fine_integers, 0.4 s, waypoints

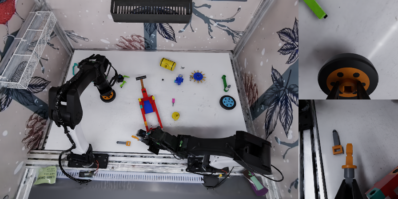R 97 20 64, 23 72 -65, 96 -30 0, 10. L 359 243 71, 1 -4 -100, -86 -52 1, 25. Camera -100 -22 908, 45 3 -89, 4 -100 -1
9717,1988,6373,-19965,-14739,-9182,953,35929,24286,7114,27111,-15321,479,2515

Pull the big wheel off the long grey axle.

10212,2832,5077,-20286,-14315,-10140,0,35728,24552,5601,27458,-15361,26,0
